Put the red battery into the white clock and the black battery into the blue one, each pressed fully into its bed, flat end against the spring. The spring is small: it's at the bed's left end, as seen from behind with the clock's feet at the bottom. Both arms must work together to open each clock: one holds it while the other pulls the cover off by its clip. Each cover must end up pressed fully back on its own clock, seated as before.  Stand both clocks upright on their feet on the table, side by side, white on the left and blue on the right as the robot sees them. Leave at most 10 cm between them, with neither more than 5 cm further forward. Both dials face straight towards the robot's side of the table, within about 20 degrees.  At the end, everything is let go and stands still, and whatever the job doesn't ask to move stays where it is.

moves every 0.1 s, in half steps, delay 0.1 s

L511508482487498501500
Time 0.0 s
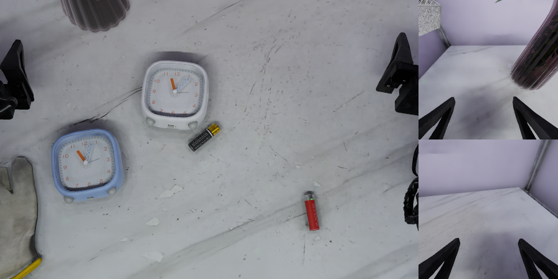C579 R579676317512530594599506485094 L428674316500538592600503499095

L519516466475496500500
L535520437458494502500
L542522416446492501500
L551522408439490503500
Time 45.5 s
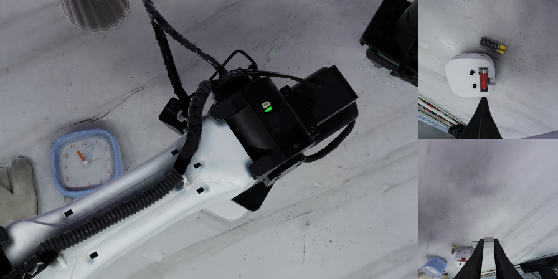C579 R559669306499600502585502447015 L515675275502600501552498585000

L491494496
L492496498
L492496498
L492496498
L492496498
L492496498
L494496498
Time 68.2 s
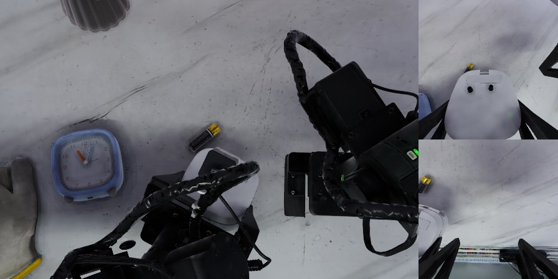C579 R541669266499600501600501496094 L503674266529579554590496457091

L426528427416476544490
L429518424415476540490
L432508420416478536490
L434502421415478534490
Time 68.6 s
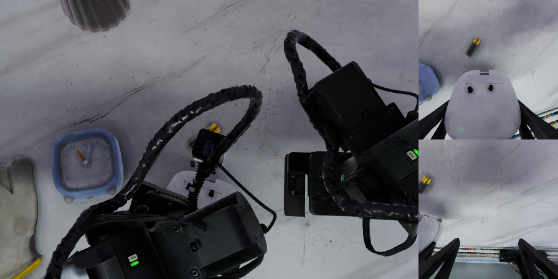C579 R541669266499600501600502496094 L498675260513596524595495469091

L436498419413480531490
L438494420412482529490
L441488417411482525490
L443484417410482520490
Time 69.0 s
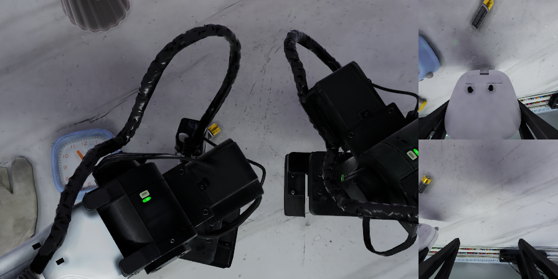C579 R541669266499600501600502496094 L493674255505599490598494482091

L445480416411484518490
L450488423417486516490
L454498428424490513490
L465512443439494511490
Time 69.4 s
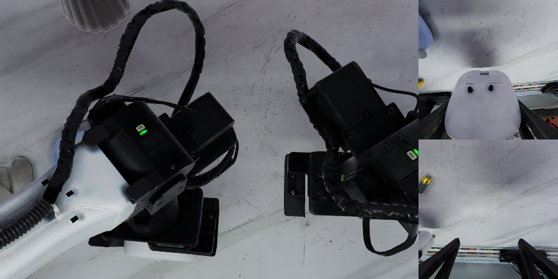C579 R541669266499600501600502496094 L487674251504591460600493493091

L475524454452498510490
L478520459462500511490
L479514462470500513490
L480500464477500510490
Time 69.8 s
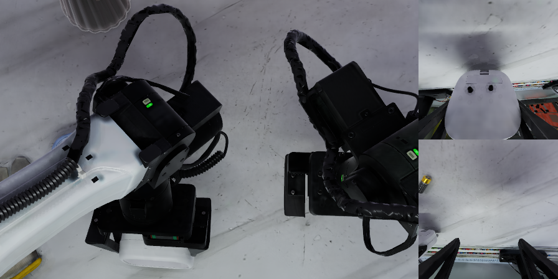C579 R541669266499600501600502496094 L486679249503586449600493495091

L482490466481498511490
L480490466479498511490
L480488466479498511490
L480488464479498511490
L480488464479498511490
L480488464479498511490
L480488466479498511490
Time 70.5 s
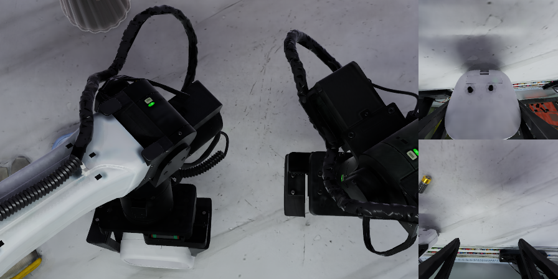C579 R541669266499600501600502496094 L487679249504586449600492495091

L478490465480500513490
L479492470482500512490
L481494477487500511490
L486494484492500508490
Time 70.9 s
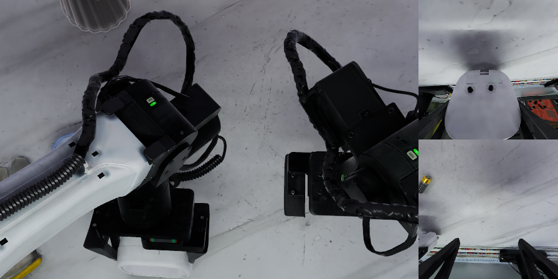C579 R541669266498600501600502496094 L485678247502583444600495496091

L490496489494500507490
L493500494
hold
hold
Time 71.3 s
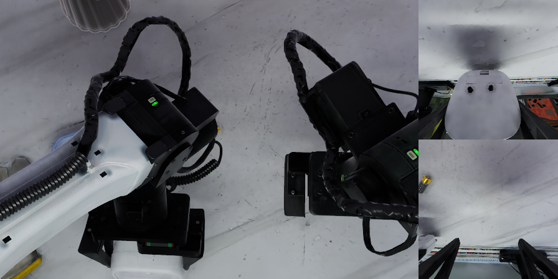C579 R541669266498600501600502496094 L484678245500581441600497496091

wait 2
L501508502
L502518501
L501526502
L503530505500500500490
L506524508
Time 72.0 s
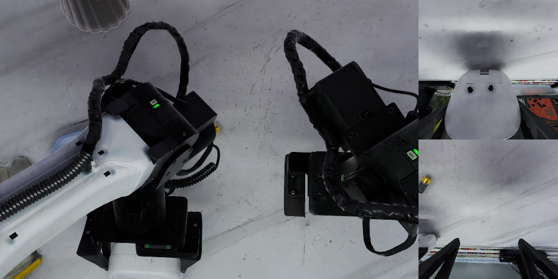C579 R541669266498600501600502496094 L483680244498580440600500496091

L508518508
L508512508505500495490
L508508508505500495490
L508506508505500495514
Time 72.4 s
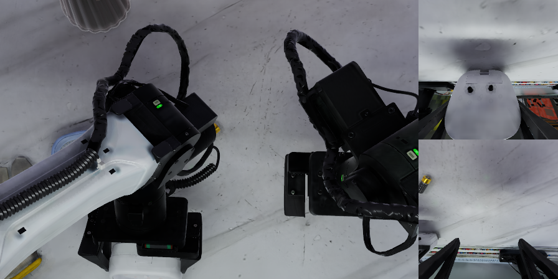C579 R541669266498600501600502496094 L483680244498579439600500496091

L508504508505500495500
L508490510506500493500
L508474510508500494500
L506456508510500494500
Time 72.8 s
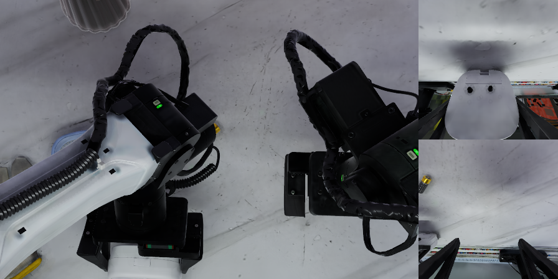C579 R541669266498600501600502496095 L482680244498579439600500496093

L506440508510502494500
L505432512524500496500
L504434516538498497500
L498436522556496500500
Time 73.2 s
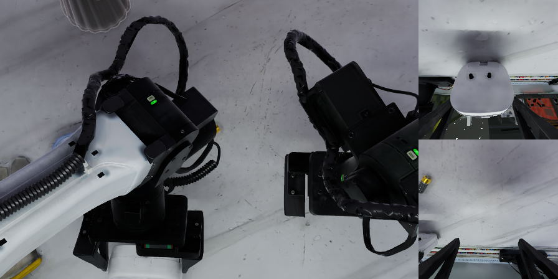C579 R541669266498600501600502496095 L483673244499582443600499496094

L496436530568494499500
L477442558567492497500
L460452583561490495500
L439482614548484500500
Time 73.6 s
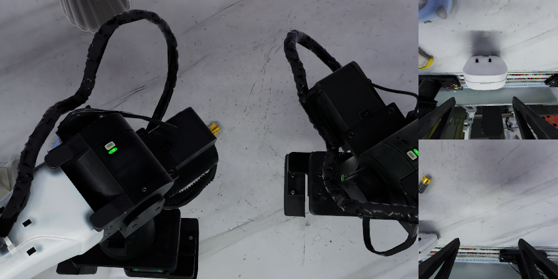C579 R541669266498600501600502496095 L480663247501594467600498497094

L427506638536482503500
L426536644532482504500
L430558641530484504500
L444578622528488503500
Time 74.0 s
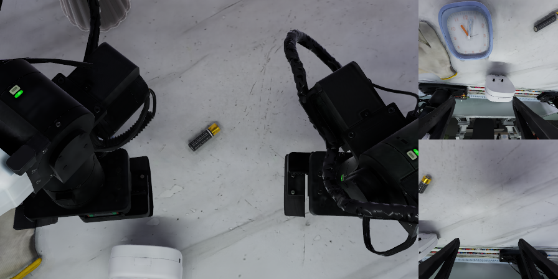C579 R541669266498600501600502496095 L467666265502597477599501512094

L455586610529490501500
L475560580525494498500
L489532559521496497500
L501510546519498497500
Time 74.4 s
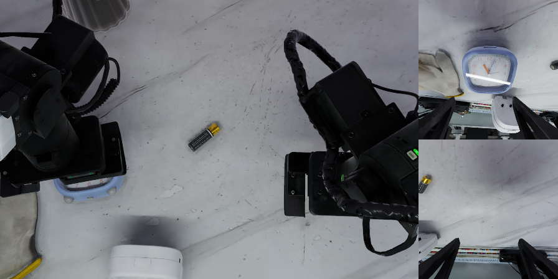C579 R541669266498600501600502496095 L460676273503598480598501519094

L503504538517500498500
L500504531515500500500
L500502531515500500500
L499502529513500499500
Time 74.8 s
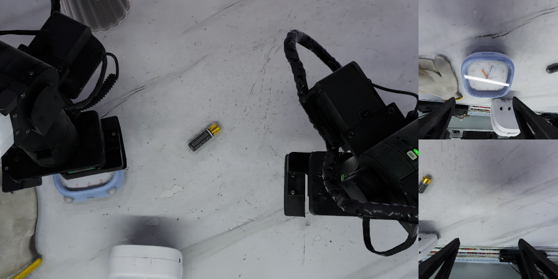C579 R541669266498600501600502496095 L461677274503598481598500519094

L499502529513500499500
L500502525512500501500
L500502516508502500500
L499500510
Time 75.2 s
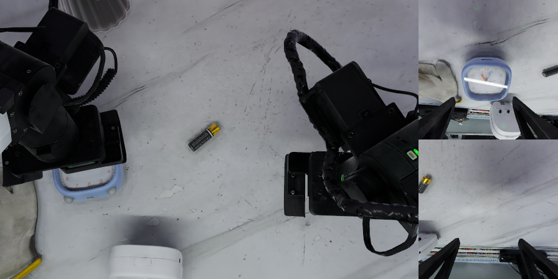C579 R541669266498600501600502496095 L460677277504599486598499519094

hold
hold
hold
hold
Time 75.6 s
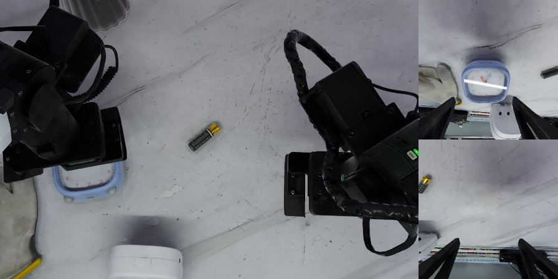C579 R541669266498600501600502496095 L460677278504599487598499519094

L503504495490500497500
L507508489481500495500
L509512488471500492500
L511510488468500490500
L513516491473500491500
L510522492479500493500
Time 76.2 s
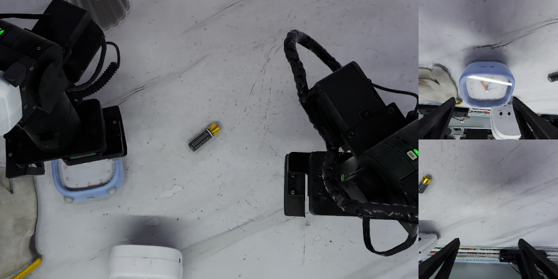C579 R541669266498600501600502496095 L460681278505597474598500519094

L510530492487500495500
L507534496491500496500
L505538497493500496500
L503540495492500498500
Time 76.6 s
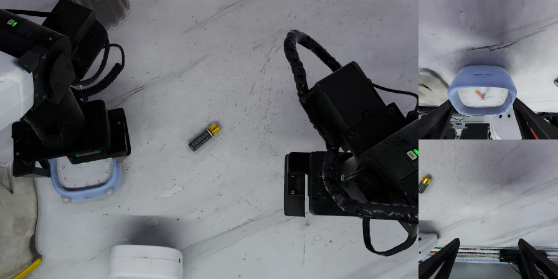C579 R541669266498600501600502496095 L461686277506595469598500518094

L503530495494498498500
L505518495
L505506497
L505498495
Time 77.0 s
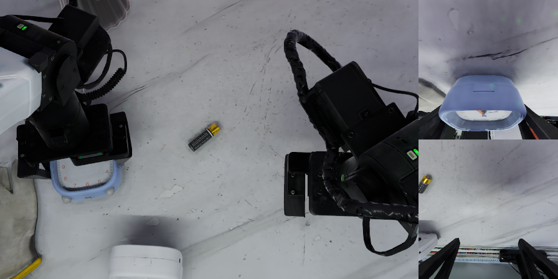C579 R541669266498600501600502496095 L461689277505595469598500518094

L503498495
L503498495
L504498493
L504498493
L504498493
L503498495
L502498494
L502498494
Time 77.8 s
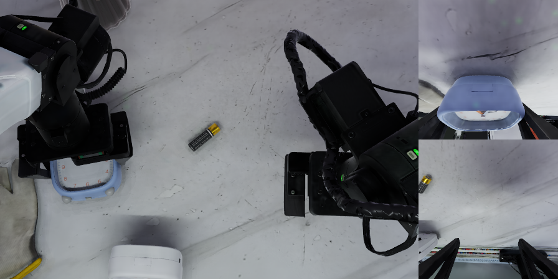C579 R541669266498600501600502496095 L461689277506595468598500519094

L501500496
hold
hold
hold
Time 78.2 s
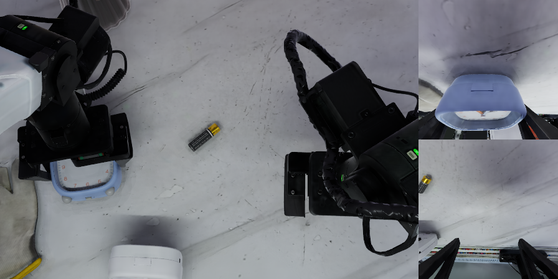C579 R541669266498600501600502496095 L461689276507594467598500519094

hold
hold
R514504518499496498500 L501498502500500500484
R529506539497492497500 L499498502500500500484
R542506554497494497500 L501492504504500501487
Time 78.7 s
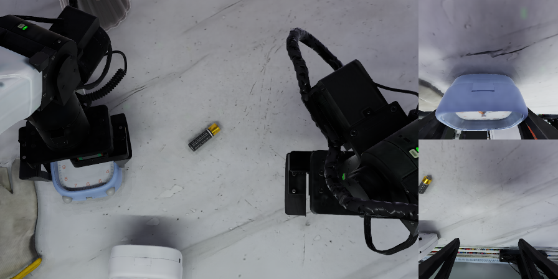C579 R543668269498600501600502496095 L461689276507594466598500519091

R548508556495492497500 L501484504508500500487
R533506533497494497500 L497468503515500504487
R519500515499496498500 L496450501523500508490
R504502499 L510428509541498509490
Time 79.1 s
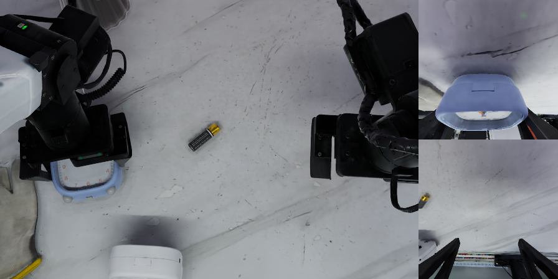C579 R549668277498600502600502494095 L461688277506595469598500521091

R501502496 L525416515553498512490
R499502496 L564418523565498511490
R501502496 L596426537575496507490
R501502496 L623448536580498508490
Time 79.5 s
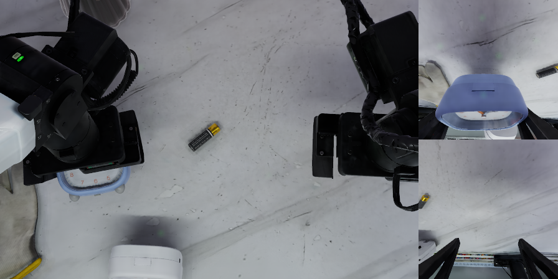C579 R549668277498600502600502494095 L470676277501600494599500517091

R499502496 L637458536585498507490
R501502496 L636466519590496505490
R503504497 L630470507593496501490
R503504497 L630468494596496498490
